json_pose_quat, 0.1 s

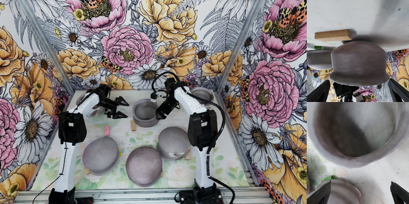R 425 -156 134, 9 34 -94, 80 -59 -13, 93. L 486 65 98, -6 -84 -54, 100 -6 -2, 93. Camera -121 -67 862, 66 -4 -75, -6 -100 0
{"right": {"position": [0.425, -0.156, 0.134], "rotation": [0.134, -0.883, -0.435, -0.118], "gripper": 0.093}, "left": {"position": [0.486, 0.065, 0.098], "rotation": [0.324, 0.636, 0.605, -0.353], "gripper": 0.093}}

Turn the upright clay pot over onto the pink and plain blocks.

{"right": {"position": [0.434, -0.162, 0.141], "rotation": [0.234, -0.940, -0.235, -0.082]}, "left": {"position": [0.486, 0.064, 0.101], "rotation": [0.326, 0.639, 0.602, -0.351]}}
